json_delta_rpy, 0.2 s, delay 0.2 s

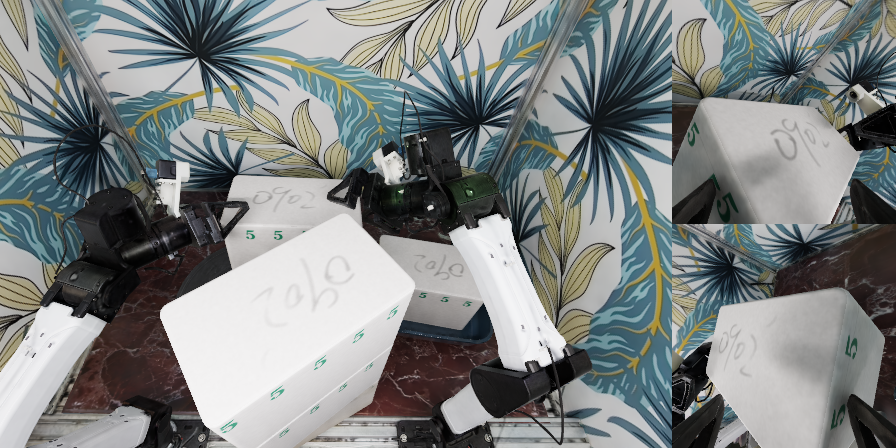R 322 -89 402, 39 73 -57, 15 -66 -74, 94. L 305 128 411, 67 -72 -16, -51 -61 61, 94. Camera -109 -55 877, 63 -1 -78, 0 -100 2

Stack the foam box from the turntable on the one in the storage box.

{"right": {"position": {"x": 0.0, "y": -19.5, "z": 6.6}, "rotation": {"roll": 0.3, "pitch": 0.0, "yaw": -2.5}}, "left": {"position": {"x": 2.1, "y": -19.9, "z": 9.4}, "rotation": {"roll": -0.8, "pitch": -0.1, "yaw": -1.0}}}
